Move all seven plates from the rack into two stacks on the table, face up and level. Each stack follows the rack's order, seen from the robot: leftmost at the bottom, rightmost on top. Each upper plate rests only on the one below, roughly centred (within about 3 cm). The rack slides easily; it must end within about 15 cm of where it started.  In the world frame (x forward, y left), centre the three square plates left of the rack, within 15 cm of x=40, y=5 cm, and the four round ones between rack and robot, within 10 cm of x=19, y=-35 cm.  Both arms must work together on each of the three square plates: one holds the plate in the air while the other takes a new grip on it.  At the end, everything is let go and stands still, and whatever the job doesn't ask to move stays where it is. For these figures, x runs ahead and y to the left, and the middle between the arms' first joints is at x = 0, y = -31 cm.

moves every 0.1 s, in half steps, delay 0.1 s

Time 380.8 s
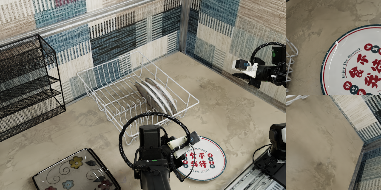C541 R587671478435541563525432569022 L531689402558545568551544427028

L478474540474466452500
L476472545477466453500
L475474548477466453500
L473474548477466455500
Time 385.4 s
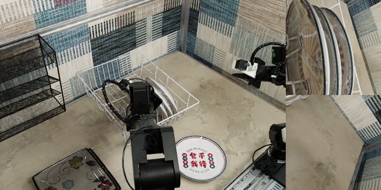C541 R587671478435541563525432569022 L507680452521537590562423516028

L506532540497496503500
L498536530
L485532518
L480524516
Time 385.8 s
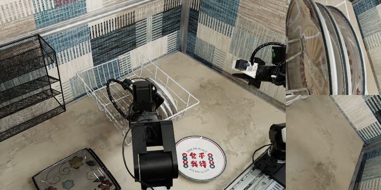C541 R587671478435541563525432569022 L509685458521539590563424519028

L482518515
L480516514
L485510516
L490504519
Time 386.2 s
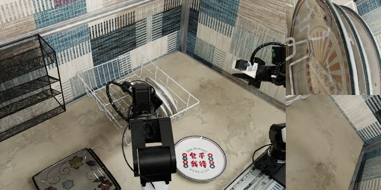C541 R587671478435541563525432569022 L508689460520539590563424519028

L492504514
L496502512
L500502511
L505500513
